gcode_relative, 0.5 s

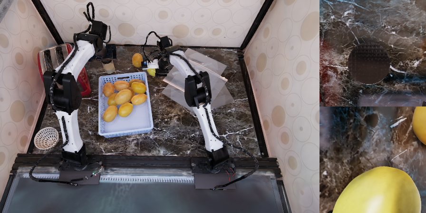R 527 -27 43, 23 39 -89, 94 16 32, 65. L 510 238 167, 47 8 -88, 15 -99 -1, 94. Camera -180 -44 940, 46 -1 -89, 1 -100 2

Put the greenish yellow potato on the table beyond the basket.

T1 G91 G1 X0.4 Y0.0 Z0.3 A0.2 B-0.2 C0.1 S25.6
T2 G91 G1 X0.0 Y0.0 Z0.0 A0.0 B0.0 C0.0 S95.2
